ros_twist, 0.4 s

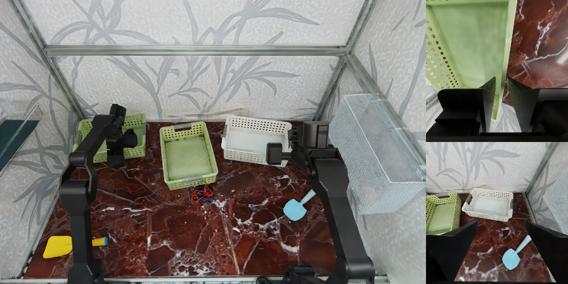R 350 -307 281, 77 -2 -64, -3 -100 0, 86. L 505 351 74, 23 30 -92, -93 -20 -30, 20. Camera -122 -55 887, 64 0 -77, -1 -100 0

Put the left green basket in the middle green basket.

right_twist: {linear: {x: 0.000, y: 0.000, z: 0.000}, angular: {x: 0.00, y: 0.00, z: 0.00}}
right_gripper: {position: 0.086}
left_twist: {linear: {x: 0.001, y: -0.001, z: -0.002}, angular: {x: 0.02, y: 0.00, z: -0.01}}
left_gripper: {position: 0.000}
